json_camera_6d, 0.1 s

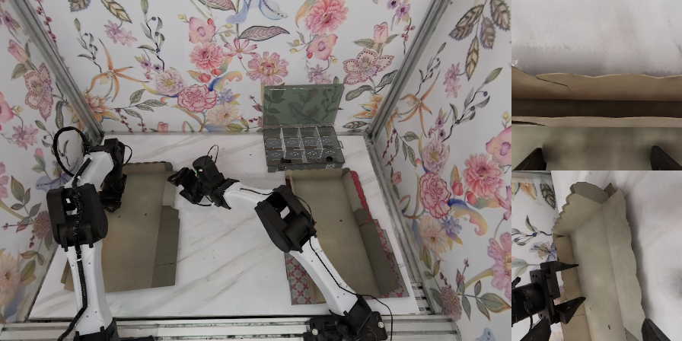R -269 53 998, -84 2 55, 41 67 61, 69. L -497 102 1018, -34 61 72, -11 -79 61, 79. Camera 900, 2 -61 -79
{"right": {"position": [-0.269, 0.053, 0.998], "rotation": [0.356, -0.740, 0.571, 0.414, 0.672, 0.614], "gripper": 0.069}, "left": {"position": [-0.497, 0.102, 1.018], "rotation": [-0.935, -0.128, -0.330, -0.108, -0.785, 0.610], "gripper": 0.079}}

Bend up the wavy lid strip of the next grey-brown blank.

{"right": {"position": [-0.263, 0.073, 1.013], "rotation": [0.348, -0.736, 0.581, 0.468, 0.673, 0.573], "gripper": 0.070}, "left": {"position": [-0.496, 0.108, 1.028], "rotation": [-0.936, -0.126, -0.328, -0.107, -0.786, 0.609], "gripper": 0.080}}
